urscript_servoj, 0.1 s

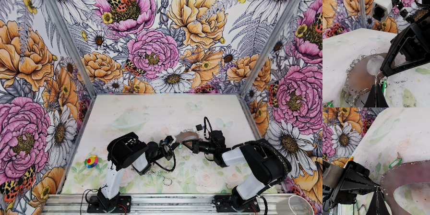R joints 20 95 21 49 -46 30, 281 -75 85, 36 89 -30, 55 -46 -70, 1. L joints -44 119 28 82 16 2, 282 -34 67, 50 -85 -15, -86 -50 1, 2. Camera -138 58 886, 65 0 -76, 0 -100 0
servoj([0.3450, 1.6611, 0.3691, 0.8620, -0.7945, 0.5277]) # right
rq_move(252) # right
servoj([-0.7693, 2.0839, 0.4959, 1.4340, 0.2751, 0.0287]) # left
rq_move(249) # left

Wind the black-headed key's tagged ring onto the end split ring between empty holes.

servoj([0.3461, 1.6430, 0.3693, 0.8436, -0.7842, 0.5340]) # right
rq_move(255) # right
servoj([-0.7643, 2.0872, 0.4969, 1.4303, 0.2937, 0.0270]) # left
rq_move(255) # left
